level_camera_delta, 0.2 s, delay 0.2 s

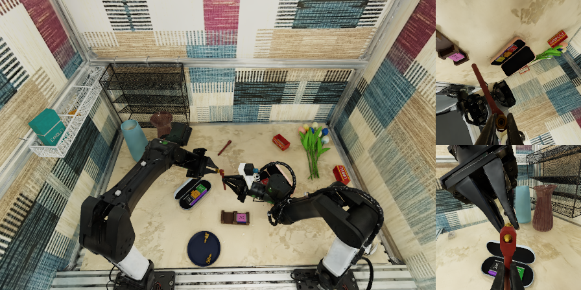R 23 699 408, -93 -3 36, 36 11 93, 7. L -17 662 426, 74 67 10, 24 -40 89, 12. Camera 875, -1 77 63, 100 1 0

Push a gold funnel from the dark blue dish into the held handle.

R500499501501502501493 L512497497501504500488
